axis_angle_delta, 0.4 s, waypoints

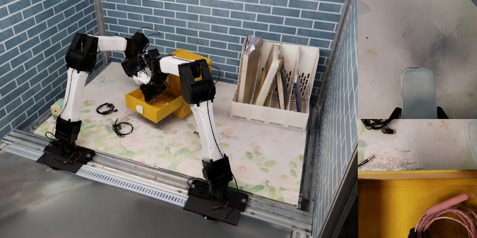R 313 106 113, 15 45 -88, 94 -34 -1, 6. L 498 258 109, 48 21 -85, 69 -69 22, 31. Camera -777 -466 919, 75 29 -60, 36 -93 0

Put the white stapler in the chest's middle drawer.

right position: 0.8 0.2 -1.5; rotation: 0.20 -0.46 0.86 1.4; gripper: 0.0
left rotation: 0.76 -0.23 0.60 0.1; gripper: 0.0
